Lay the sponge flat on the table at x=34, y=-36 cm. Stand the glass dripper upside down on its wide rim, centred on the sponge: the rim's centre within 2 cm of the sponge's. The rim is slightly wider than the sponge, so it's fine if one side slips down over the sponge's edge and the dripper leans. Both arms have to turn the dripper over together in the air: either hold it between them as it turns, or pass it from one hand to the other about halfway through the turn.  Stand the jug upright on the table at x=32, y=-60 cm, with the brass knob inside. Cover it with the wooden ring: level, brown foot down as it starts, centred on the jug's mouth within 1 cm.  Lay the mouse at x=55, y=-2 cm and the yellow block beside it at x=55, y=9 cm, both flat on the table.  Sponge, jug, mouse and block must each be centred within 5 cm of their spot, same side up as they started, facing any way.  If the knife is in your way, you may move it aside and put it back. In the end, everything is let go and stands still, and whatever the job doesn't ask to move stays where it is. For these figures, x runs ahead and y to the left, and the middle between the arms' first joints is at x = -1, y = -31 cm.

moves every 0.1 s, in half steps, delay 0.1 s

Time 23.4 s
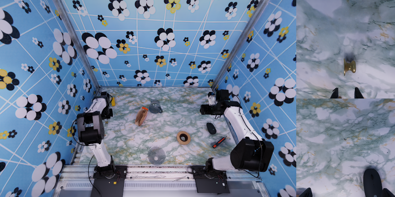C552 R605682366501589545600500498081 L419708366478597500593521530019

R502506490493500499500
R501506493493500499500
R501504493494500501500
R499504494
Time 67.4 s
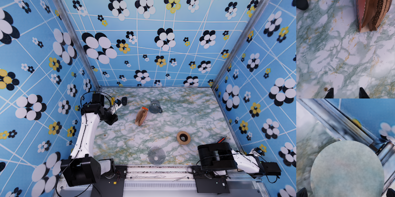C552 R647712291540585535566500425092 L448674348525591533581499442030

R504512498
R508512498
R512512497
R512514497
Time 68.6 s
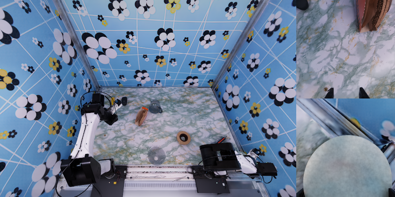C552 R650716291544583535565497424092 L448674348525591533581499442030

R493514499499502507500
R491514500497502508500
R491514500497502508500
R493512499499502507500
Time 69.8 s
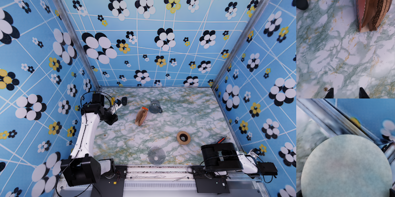C552 R649715291541584535565499424092 L448674348525591533581499442030

R504476498
R510478498
R512480497
R514480498499500494500
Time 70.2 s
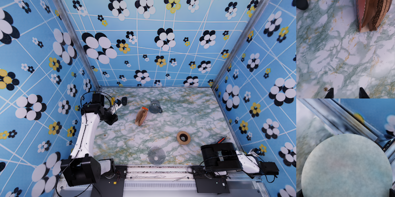C552 R648715291538586534565502424092 L448674348525591533581499442030

R516480497498500492500
R516480497498500492500
R516480497498500492500
R514484498499500494500
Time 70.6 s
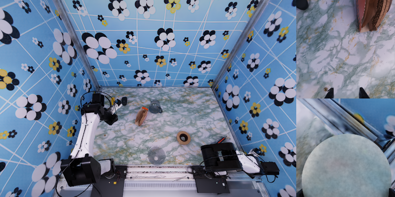C552 R648714291538586534565501424092 L448674348525591533581499442030

R510488498
R504496498
hold
hold
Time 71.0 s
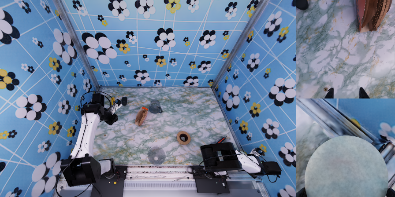C552 R649712291540585534565500424092 L448674348525591533581499442030

hold
hold
hold
R500506500
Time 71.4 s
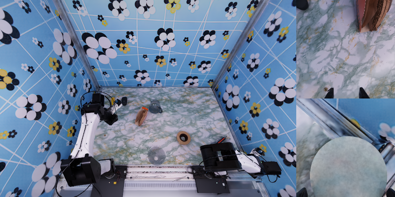C552 R649712291540585534565500424092 L448674348525591533581499442030

R503510501
R503516501
R503520501
R501524502
R501524502
R503524501
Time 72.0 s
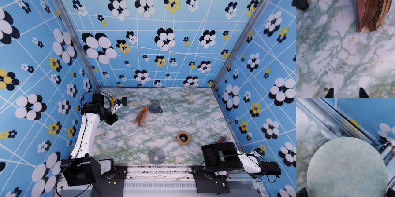C552 R650714291541585534565500424092 L448674348525591533581499442030

R501526502
R499526503
R499526503
R497524503
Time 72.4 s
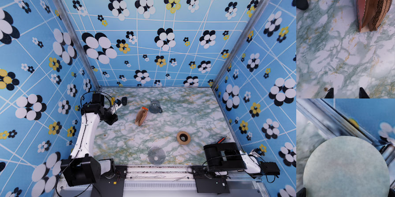C552 R651716291541584534565499424092 L448674348525591533581499442030

R496520502
R495516502
R493516503
R492518502
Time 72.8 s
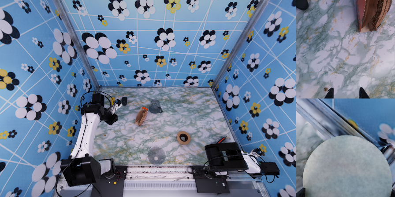C552 R652716291542584534565499424092 L448674348525591533581499442030

R490518502
R490516502
R489514501
R488516499
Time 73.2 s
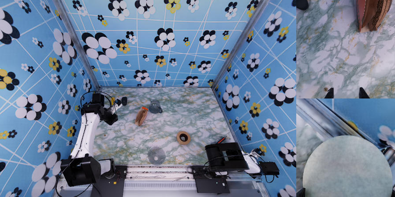C552 R652716291543584535565499424092 L448674348525591533581499442030

R488516499
R488504499
R486494498496500506500
R486484498496500506500
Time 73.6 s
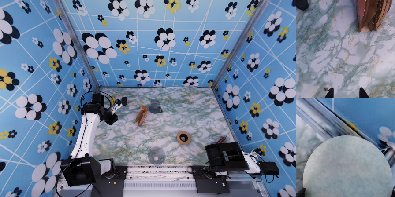C552 R652716291543583535565499424092 L448674348525591533581499442030

R488476497496500506500
R497474497
R505474498
R508476498
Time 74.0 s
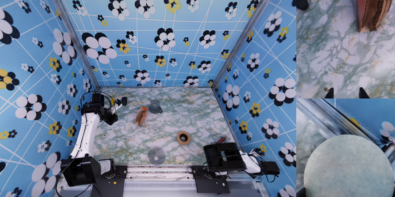C552 R650715291540585534564500424092 L448674348525591533581499442030

R509480500
R509484500
R509482500
R511482499
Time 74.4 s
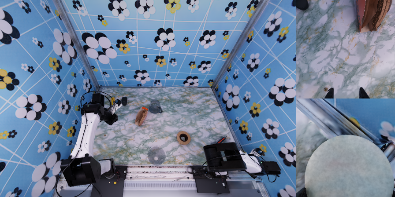C552 R650715291539586533564500423092 L448674348525591533581499442030

R511482499
R509484500
R504492500
hold
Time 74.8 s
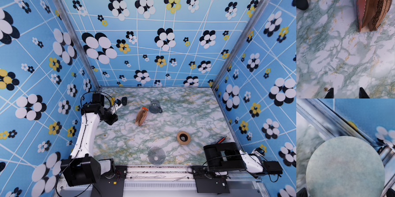C552 R652713291540585533565500424092 L448674348525591533581499442030

hold
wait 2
R499492503
R497486503503500497500
R497490503
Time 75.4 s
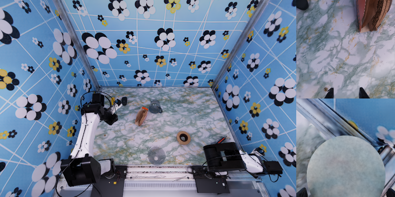C552 R651712291540585533565499424092 L448674348525591533581499442030

R497496503
R497502503
R497504503
R497504503
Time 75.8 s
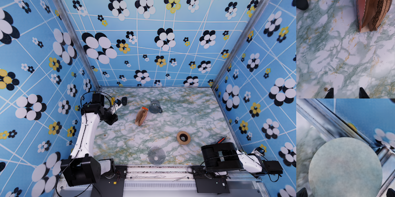C552 R651711291542584534565498424092 L448674348525591533581499442030

R497504503
R497504503
R497504503
R497504503
R497504503
R496504502
R496504502
R498504501
R498504501
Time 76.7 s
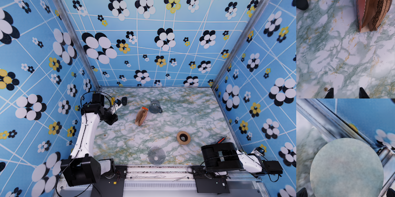C552 R651711291541584534565499424092 L448674348525591533581499442030

hold
hold
hold
hold
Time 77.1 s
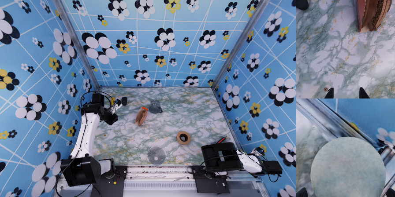C552 R651712291541584534565499424092 L448674348525591533581499442030

hold
R502504499
R502508499
R503512501
R503512501
R503512501
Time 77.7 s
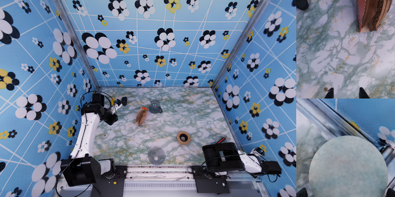C552 R651714291540585534565500424092 L448674348525591533581499442030

R504510500
R505512502
R505512502
R503514501
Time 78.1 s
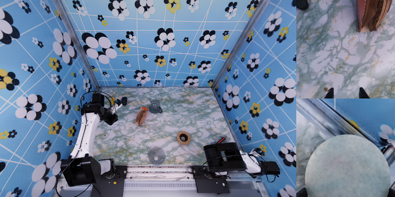C552 R651716291541585534564500424092 L448674348525591533581499442030

R503512503
R503512503
R503512503
R503508503
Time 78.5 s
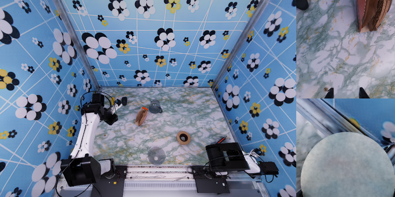C552 R651718291541584534564500423092 L448674348525591533581499442030

R503504503
hold
hold
hold
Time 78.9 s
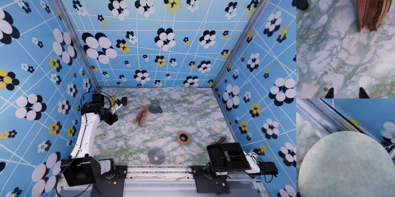C552 R652718291541584535564500423092 L448674348525591533581499442030

hold
hold
hold
hold
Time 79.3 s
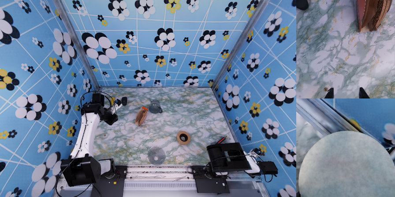C552 R652718292541584535565500424092 L448674348525591533581499442030

hold
R499500498498502501482
R499500498498502501482
R498502496498502501487
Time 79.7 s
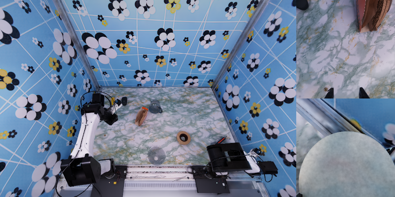C552 R652718292541584535565500424087 L448674348525591533581499442030

R500500496498502501487
R500500496498500501487
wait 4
R497470503
R495440509
R490420540
